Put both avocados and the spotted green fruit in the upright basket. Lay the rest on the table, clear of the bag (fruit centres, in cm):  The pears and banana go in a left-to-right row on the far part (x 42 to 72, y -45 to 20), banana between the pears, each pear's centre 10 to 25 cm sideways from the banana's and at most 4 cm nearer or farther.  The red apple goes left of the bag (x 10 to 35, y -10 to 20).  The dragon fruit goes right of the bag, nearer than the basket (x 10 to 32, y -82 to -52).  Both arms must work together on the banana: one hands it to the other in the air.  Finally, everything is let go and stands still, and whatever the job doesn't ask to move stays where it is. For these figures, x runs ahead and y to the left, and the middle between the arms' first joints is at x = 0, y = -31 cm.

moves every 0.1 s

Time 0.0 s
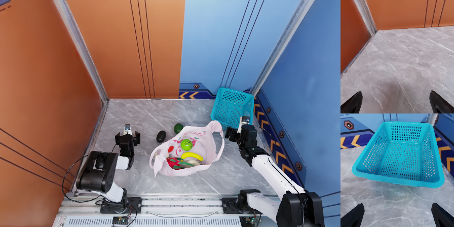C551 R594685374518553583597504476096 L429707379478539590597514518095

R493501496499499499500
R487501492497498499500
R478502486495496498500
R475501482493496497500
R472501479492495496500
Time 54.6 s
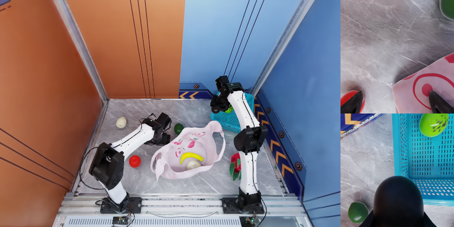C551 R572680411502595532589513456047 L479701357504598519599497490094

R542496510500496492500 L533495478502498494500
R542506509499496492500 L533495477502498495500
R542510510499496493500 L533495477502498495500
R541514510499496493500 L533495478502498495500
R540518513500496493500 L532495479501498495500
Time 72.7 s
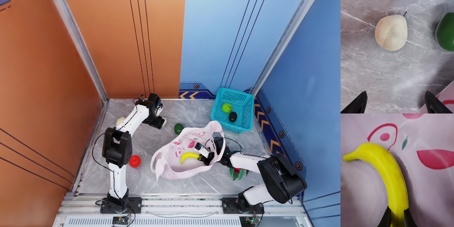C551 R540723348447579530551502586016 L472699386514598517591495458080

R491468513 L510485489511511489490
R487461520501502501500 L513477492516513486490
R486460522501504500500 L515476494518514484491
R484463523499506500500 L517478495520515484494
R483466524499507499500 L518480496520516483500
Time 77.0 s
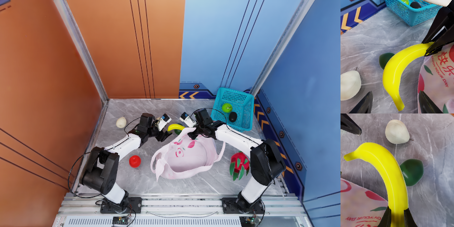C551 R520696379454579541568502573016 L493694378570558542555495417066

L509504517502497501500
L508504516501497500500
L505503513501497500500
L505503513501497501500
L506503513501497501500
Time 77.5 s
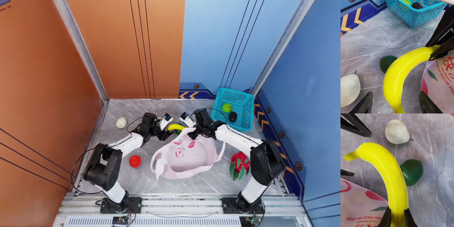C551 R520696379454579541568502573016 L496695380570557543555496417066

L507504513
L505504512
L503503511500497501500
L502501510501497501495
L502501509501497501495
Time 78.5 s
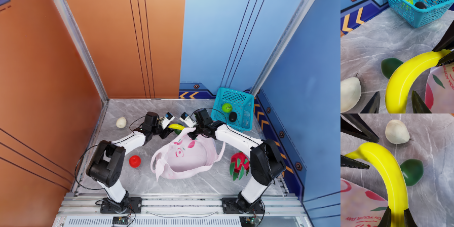C551 R520696379454579541568502573016 L497696383568557545557497418044

L500500501500500500490
L500501500500500500490
L500501500500500500490
L500500500500500500490
L499500500500500500490
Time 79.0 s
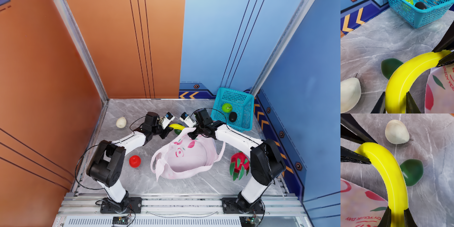C551 R520695379454579541568502573016 L498697383568557545557497418026

L499500501500500500490
L499500500500500500490
L499500500500500500490
L500500500500500500495
R500500500500500500540 L500500500500500500495
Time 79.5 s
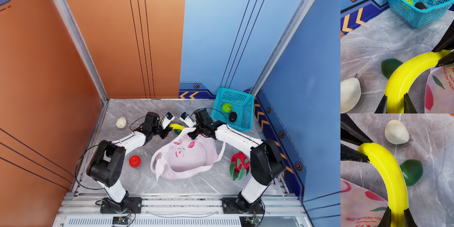C551 R520695379454579541568502573023 L498697383568557545557497418021

R500500500500500500540 L500501500500500500495
R500500500500500500529 L500500500500500500505
R500500500500500500506
hold
hold
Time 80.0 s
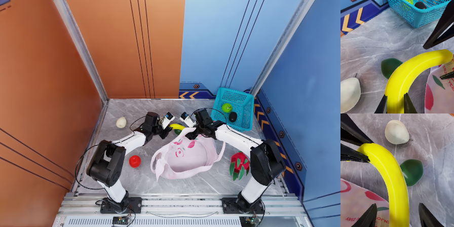C551 R520695379454579541568501573060 L498697383568557545557497418021

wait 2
R504494497 L493499497
R507489494 L486497493
R504488501499502499500 L476497493499499500500
R501490509497503498500 L467497494499498501500
R497498515491508495536 L461498497497495502500
R495508518486513492536 L459501498495492503500
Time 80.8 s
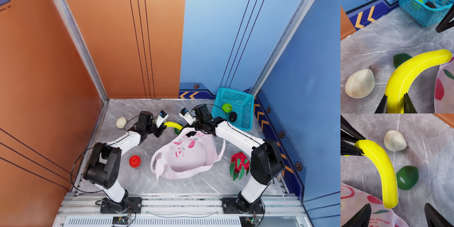C551 R519689381454578543569501572076 L489695386565557550562497422021

R497521514481517489519 L458504500493488504500
R500527507478519487500 L457505502492485505500
R503526504479520486500 L456505506493481505500
R505523503480521486500 L454503510494477505500
R506522501481521486500 L454501513496474503500
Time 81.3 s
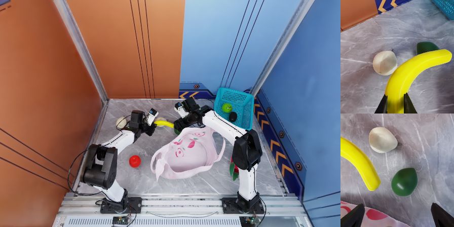C551 R513693390471589535583506555095 L471698390549565558578496438021

R507523500482520486500 L453500515497473503500
R508523498483518486500 L453502517500472502500
R509523497485517486500 L453505518501471501500
R510522496486515487500 L455511518504471500500
R510521496488513487500 L456520517504471500500
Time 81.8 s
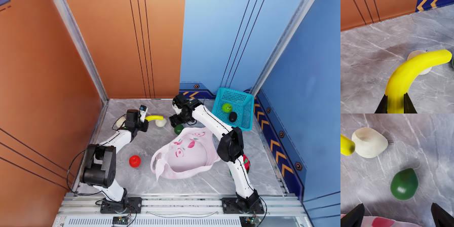C551 R511696395484595528593505538095 L455699396526565571594498467021

R512518493490509489500 L458532514505473499500
R514516490491506491500 L460535513506474499500
R515515488492504492500 L464534512508477499500
R512512492494502493500 L469528512509480498500
R510511494496502494500 L478516509508485499500
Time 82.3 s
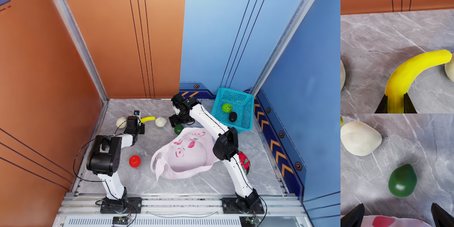C551 R512698394490597524595502532095 L444715400506563578600499493021

R509511496496501495500 L483513507507490499500
R508511495496501495500 L486512506506493499500
R506510496497501496500 L487516503504495499500
R504506498 L488519499502496500500
L490516498501497500500
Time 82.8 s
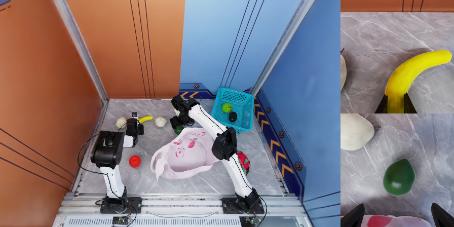C551 R514701392495598520595499531095 L441720403502559581600498499021

R500498501 L492512498
R500498500 L492512498
R499498500 L494510497
R499498500 L494511496
R500498500 L494512496
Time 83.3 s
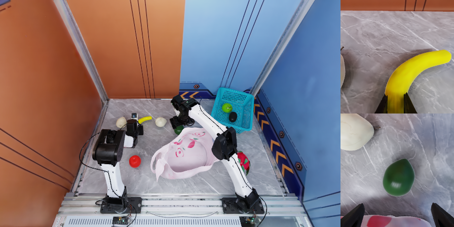C551 R514701392495598520595499531095 L440722404501557582600498500021

R499498500 L494513496
R499498500 L494512495
R499498500 L496509495
R499498500 L496507494
L497507494
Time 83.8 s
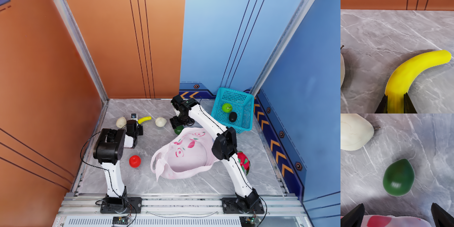C551 R514701392495598520595499531095 L439724405500557582600498501021

L497508494
L497508493
L497507494
L498506495
L498505497
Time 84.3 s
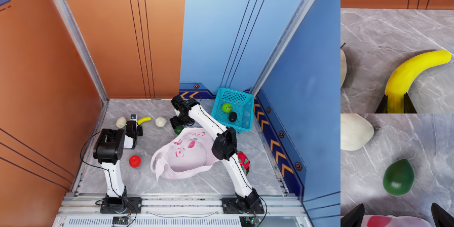C551 R514701392495598520595499531095 L438725404500557582600498502021

L499505497
L500504498
L500504498
L500503498
L500503498
L500503498
L500503498
L500503498
L500503498
L500503498
L500503498
L500502499
L500502499
L500502499
R499498504501503501500 L500502499499500500530
R498497508502507500500 L500502499499500500530
R498499511504512500500 L500500500500500500518
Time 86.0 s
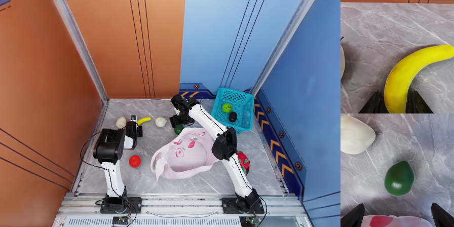C551 R514700393494597522596500529095 L438727402500559581600498502049

R499508511504516499500 L501495503
R502527506502519497500 L501490498
R502533506503522497500 L501484493
R502536506505523498500 L501476486
R501528508508524500500 L502468481
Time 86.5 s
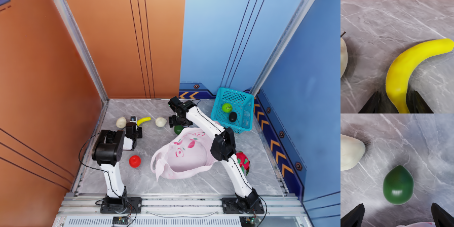C551 R513704395501596528600497506095 L437726398500561579600498502050

R501523510510523501500 L502458480501500500500
R501516512512521503500 L503451481499501500500
R501515512511515503500 L504451479495501500500
R501516510508510502500 L504458476491501499500
R500511510506505501500 L504472482492501499500
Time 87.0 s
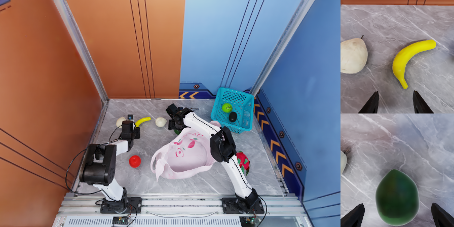C551 R514714396506594534599499487095 L437712389500566575600498502050

R500511508505503500500 L503474486492501499500
R501514505503502499500 L504474487493501499500
R503516502 L504471490495501499500
R503515502 L505467493498501499500
R504514502 L504469495499501498500
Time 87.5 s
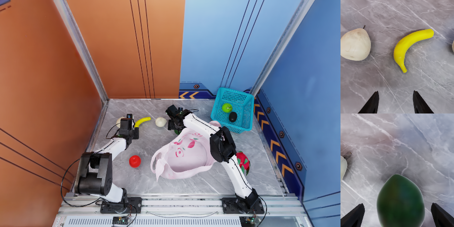C551 R513716397504593537599501485095 L437708382500575566600499502050

R504514501 L504472496
R504514500 L504473498501500498500
R505513500 L505473500
R505512500 L504471502503500499500
R505512500 L503470502504500499500
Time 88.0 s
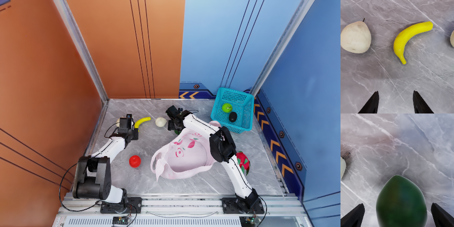C551 R513717398504593538599502485095 L437706379500580560600499501050

R505511500 L503469503505500499500
R505511500500501497495 L503472505506500499500
R505510499500501498495 L504475506506500499500
R503508500499500498490 L504476508507500499500
R502506500499500499490 L504476509508500499500
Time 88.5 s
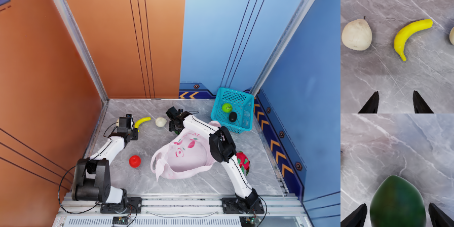C551 R514719397506592538599500485087 L437705377500581558600499501050

R500503501500500499490 L504475510508500499500
R500503501500500500490 L504475511508500499500
R500503501500500500490 L503477510507500499500
R499503501499500500490 L502485507505500499500
R500503500499500500490 L501494503
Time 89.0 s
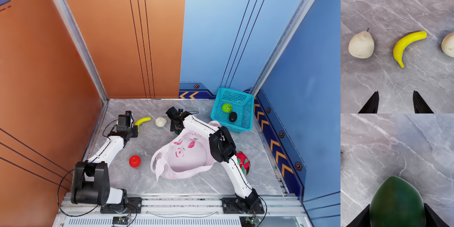C551 R514719398506592538599500485067 L438699379501577564600499501050

R500503500499500500490
R500502499499500500490
R500502499499500500490
R500501499499500500490
R500501499499500500495
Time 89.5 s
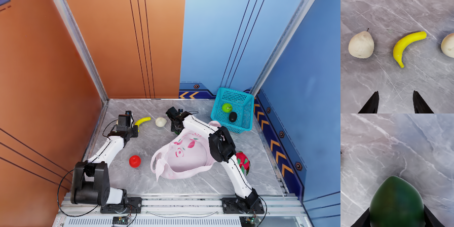C551 R514719398506592538599500485061 L438699379501577564600498501050

R500494499499500500495
R500486499500500500495
R502475500500500500505
R503466500
R509458501
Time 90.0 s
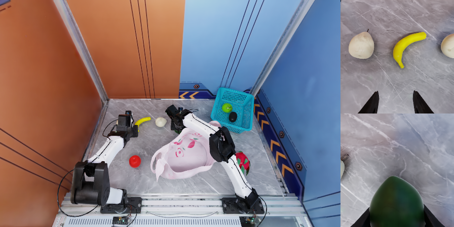C551 R513715398507592538599499485061 L438698380501577564600498501050

R515454501500501500500
R524454501
R531450504500502501500
R538450506501502501500
R539448506502502502500
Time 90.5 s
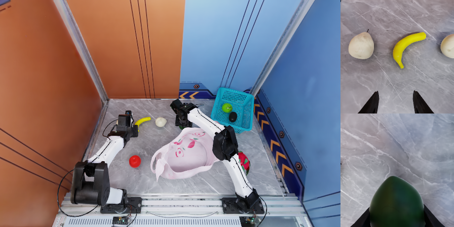C551 R521708399510593534598496481061 L438698380501577564600498501050

R538448506503501503500
R537452506503500503500
R538458505503500503500
R540465504
R541469503501499502500
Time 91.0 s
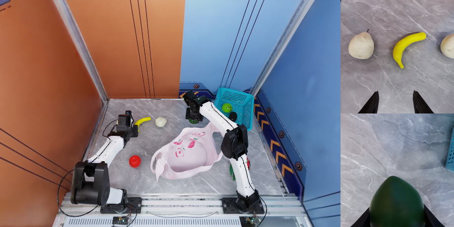C551 R539696404511593535597498475061 L438698380501577564600498501050

R541470503501500502500
R540469503
R540469502502500502500
R539468502
R539468502502500502500
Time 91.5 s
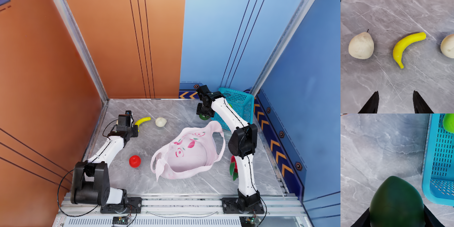C551 R556692408513593534595498470061 L438698380501577564600498501050

R539469502
R539467503502500501500
R538464505504500502500
R538464505504500502500
R538471504503499502500
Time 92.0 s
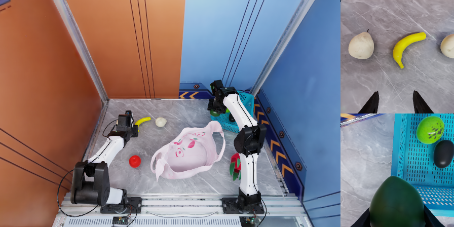C551 R571686411514593534594498466061 L438698380501577564600498501050

R538475504502499501500
R538484505502499501500
R537493506501499501500
R533509506
R530518507500499501500
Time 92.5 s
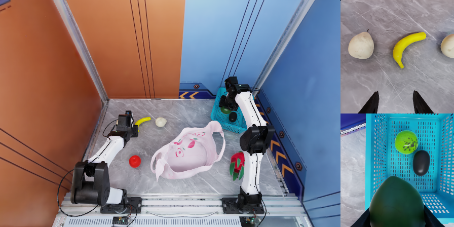C551 R589683413516593533592498461061 L438698380501577564600498501050

R521529507
R514534507502499501500
R507534508504499501500
R503529510507499502500
R501522512509499502500
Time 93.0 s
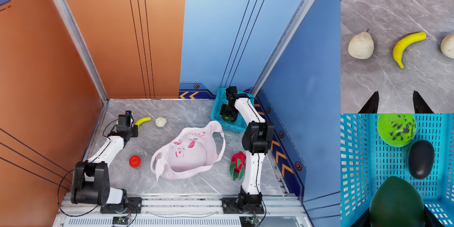C551 R595702412516595526591495460061 L438698380501577564600498501050

R501518512510500501500
R500504512510500501500
R500502511510500501500
R500500510509500501500
R500502507507500501500
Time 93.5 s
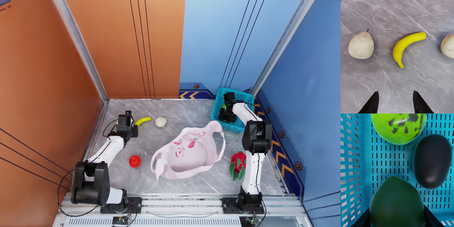C551 R595713413516594529591497460061 L438698380501577564600498501050

R500500506506500501500
R500500507506500501500
R500502505505500501500
R500503503504500501500
R500504502504500501500
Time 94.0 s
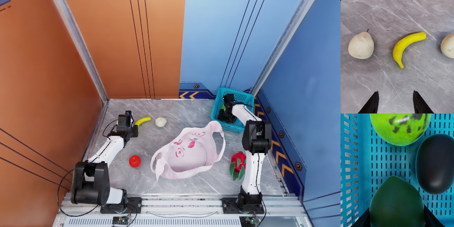C551 R595715414516593532591498460061 L438698380501577564600498501050

R500504502503500501500
R500505502503500501500
R500502503503500501500
R500502502
hold
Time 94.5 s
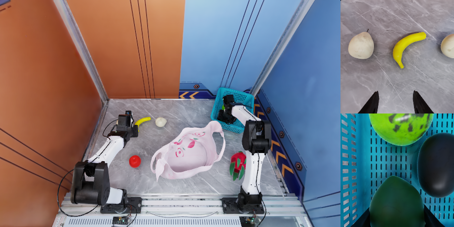C551 R595717415516593533591498460061 L438698380501577564600498501050

hold
hold
R500501500501500501525
R500500500501500501525
R500498500501500501515
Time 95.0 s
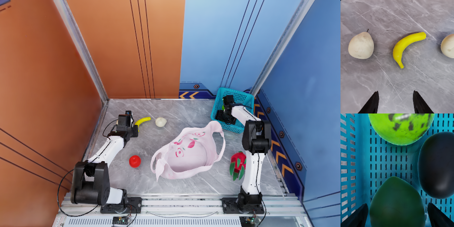C551 R595718415516593534591499460085 L438698380501577564600498501050

R500498500
R500497500
R500496500
R500496500
R500496500
R500489498
R499482497
R498472494
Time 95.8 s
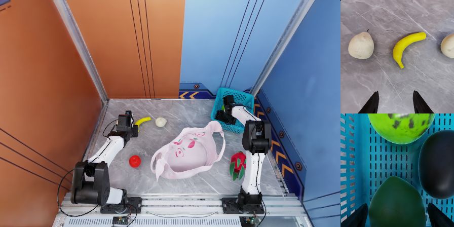C551 R595718414515593533591499460085 L438698380501577564600498501050

R497463492
R496453491
R494447491502499500500
R494447492
R494450491502498500500
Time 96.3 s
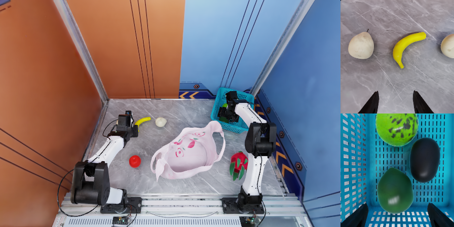C551 R595706412515593534591500459085 L438698380501577564600498501050

R495457490
R494462489
R493466491
R493468493
R493475495
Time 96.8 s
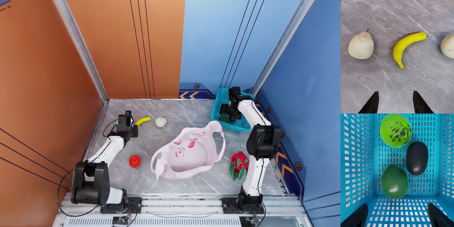C551 R594696409515593534591500459085 L438698380501577564600498501050

R494480496
R494483497
R494484498
R494484500
R494483500502498500500
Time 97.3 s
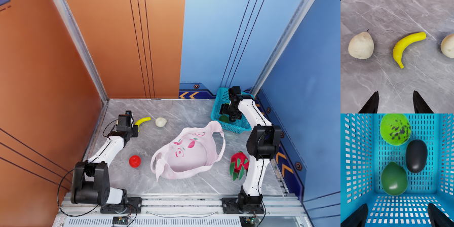C551 R594695408515593533591499460085 L438698380501577564600498501050

R495485501
R497489500
R499496499
hold
R500503500
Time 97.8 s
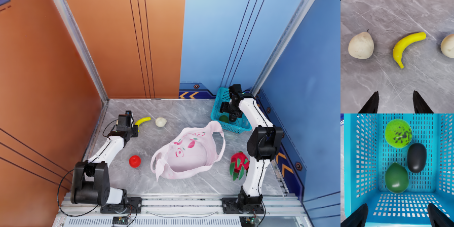C551 R593690408515592535592500460085 L438698380501577564600498501050

R500503501
R500503501
R500503501
R500503501
R500503501
R500503501
R500503501
R500502501
R500502501
R500502501
R500502501
R500502501
R500502501
R500502501
R500502501
R500502501
R500502501
hold
